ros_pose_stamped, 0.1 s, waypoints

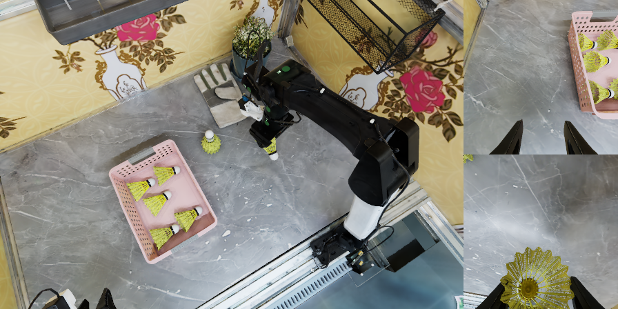R 350 -239 113, -9 2 -100, 28 -96 -4, 60. L 185 303 173, 74 0 -67, 0 -100 0, 44. Camera 155 -3 754, 29 -17 -94, -48 -88 1
right_pose: {position: {x: 0.3496, y: -0.2393, z: 0.1128}, orientation: {x: -0.989, y: -0.143, z: 0.042, w: 0.015}}
right_gripper: {position: 0.0601}
left_pose: {position: {x: 0.1849, y: 0.3034, z: 0.1729}, orientation: {x: 0.914, y: 0.000, z: 0.405, w: 0.001}}
left_gripper: {position: 0.0444}

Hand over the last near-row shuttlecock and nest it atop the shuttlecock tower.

right_pose: {position: {x: 0.3361, y: -0.2342, z: 0.1304}, orientation: {x: -0.988, y: -0.132, z: 0.074, w: 0.018}}
right_gripper: {position: 0.0562}
left_pose: {position: {x: 0.1850, y: 0.3029, z: 0.1732}, orientation: {x: 0.915, y: 0.000, z: 0.404, w: 0.002}}
left_gripper: {position: 0.0449}
